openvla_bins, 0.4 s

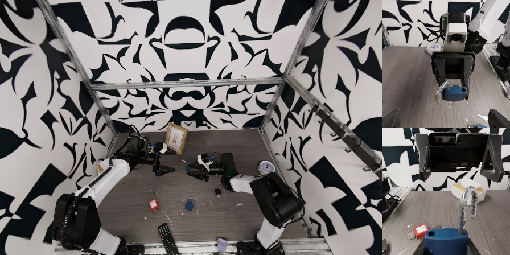R -8 207 733, -100 3 1, -2 -70 71, 38. L -85 158 709, 98 14 16, 2 70 -72, 92. Camera 877, -2 -70 -72

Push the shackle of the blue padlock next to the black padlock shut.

128 128 128 128 128 128 0 128 128 128 129 128 128 249
